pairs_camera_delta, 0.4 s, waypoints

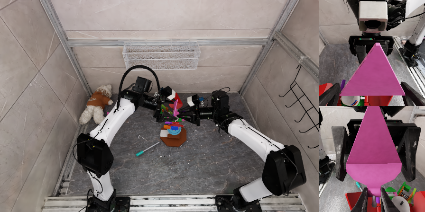R 97 37 751, -98 4 18, 9 -78 62, 20. L 68 18 734, 94 28 20, -10 77 -63, 91. Camera 897, 0 -64 -77

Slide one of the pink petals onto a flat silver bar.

R: position x=+1 y=+0 z=-1 rotation rx=-0.2 ry=+0.6 rz=+0.1 grip=-15 | L: position x=-2 y=-3 z=-8 rotation rx=+1.6 ry=-1.2 rz=-0.8 grip=+1
